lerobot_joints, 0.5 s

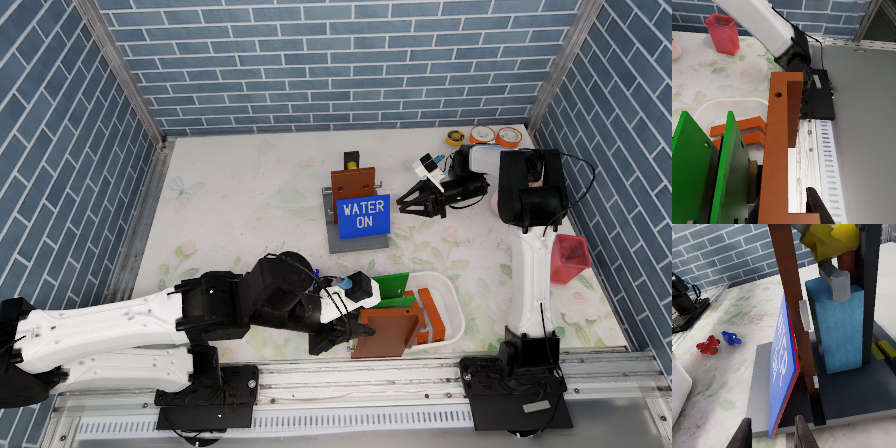R joints 3 138 97 -77 -77 -101, 384 -128 92, -14 97 -20, 95 8 -29, 25. L joints -76 51 43 -22 12 2, 39 -6 233, -1 -86 -50, -100 -3 7, 24. Camera -179 35 836, 57 0 -82, -3 -100 -2
{"right_j1.pos": 2.5, "right_j2.pos": 137.5, "right_j3.pos": 97.3, "right_j4.pos": -76.7, "right_j5.pos": -76.8, "right_j6.pos": -100.5, "right_grip.pos": 27, "left_j1.pos": -76.1, "left_j2.pos": 51.2, "left_j3.pos": 42.6, "left_j4.pos": -21.7, "left_j5.pos": 12.0, "left_j6.pos": 2.2, "left_grip.pos": 26}

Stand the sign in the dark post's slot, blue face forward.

{"right_j1.pos": 2.5, "right_j2.pos": 138.0, "right_j3.pos": 97.5, "right_j4.pos": -76.7, "right_j5.pos": -76.7, "right_j6.pos": -100.4, "right_grip.pos": 28, "left_j1.pos": -75.2, "left_j2.pos": 51.0, "left_j3.pos": 40.5, "left_j4.pos": -14.9, "left_j5.pos": 7.5, "left_j6.pos": 3.3, "left_grip.pos": 0}
